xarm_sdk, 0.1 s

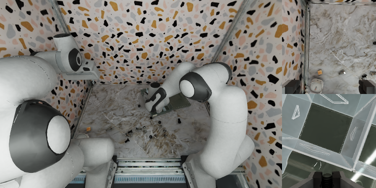R 445 -38 32, 1 1 -100, -77 -64 -1, 13. L 389 406 383, 0 0 -100, 3 -100 0, 78. Camera -131 68 894, 65 -1 -76, 0 -100 1
right.set_servo_cartesian([445.4, -38.1, 32.4, -179.5, 0.0, -50.5])
right.set_gripper_position(144)
left.set_servo_cartesian([389.4, 405.9, 382.8, 179.8, 0.3, 1.8])
left.set_gripper_position(850)

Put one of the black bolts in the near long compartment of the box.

right.set_servo_cartesian([445.2, -38.2, 32.4, -179.5, 0.0, -50.5])
right.set_gripper_position(298)
left.set_servo_cartesian([389.1, 406.1, 382.6, 179.7, 0.4, 1.7])
